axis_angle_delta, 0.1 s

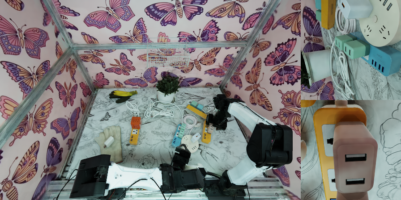R 311 -320 81, -1 0 -100, -38 -92 0, 60. L 142 -82 149, 79 -35 -51, -47 20 -86, 79. Camera -50 70 802, 64 0 -77, -1 -100 -1

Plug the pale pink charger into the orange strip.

right position: -0.3 0.0 6.7; rotation: 0.21 -0.98 -0.04 0.1; gripper: 8.0
left position: 0.0 0.0 0.0; gripper: 8.0
